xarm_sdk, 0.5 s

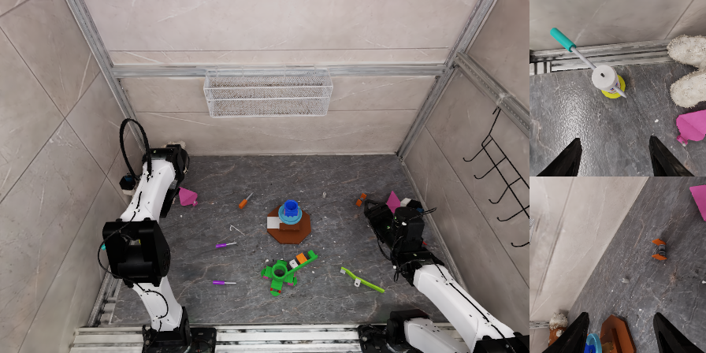R 336 -283 176, 90 6 -42, -33 -52 -79, 61. L 340 406 194, -2 52 -85, 100 -7 -6, 62. Camera -122 67 897, 64 -1 -77, -1 -100 0
right.set_servo_cartesian([335.9, -283.3, 176.0, -118.3, -27.0, -72.7])
right.set_gripper_position(550)
left.set_servo_cartesian([339.5, 405.8, 193.6, -175.9, -31.4, 83.9])
left.set_gripper_position(564)

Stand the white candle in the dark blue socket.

right.set_servo_cartesian([336.0, -283.3, 176.1, -118.2, -27.0, -72.7])
right.set_gripper_position(552)
left.set_servo_cartesian([330.0, 449.2, 178.5, -177.9, -40.7, 98.5])
left.set_gripper_position(570)
